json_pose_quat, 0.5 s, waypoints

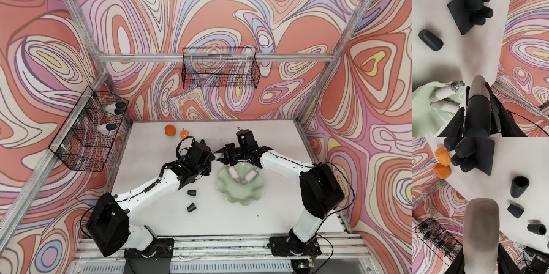R 367 7 156, 30 77 -56, -74 -19 -65, 33. L 328 49 195, 69 -37 -63, 67 -2 74, 42. Camera -119 65 896, 63 0 -78, -1 -100 -1
{"right": {"position": [0.367, 0.007, 0.156], "rotation": [0.464, -0.767, 0.438, 0.072], "gripper": 0.033}, "left": {"position": [0.328, 0.049, 0.195], "rotation": [0.399, 0.695, 0.575, 0.165], "gripper": 0.042}}

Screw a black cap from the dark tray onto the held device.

{"right": {"position": [0.369, 0.006, 0.157], "rotation": [0.468, -0.766, 0.436, 0.072], "gripper": 0.000}, "left": {"position": [0.320, 0.047, 0.189], "rotation": [0.442, 0.702, 0.554, 0.075], "gripper": 0.040}}
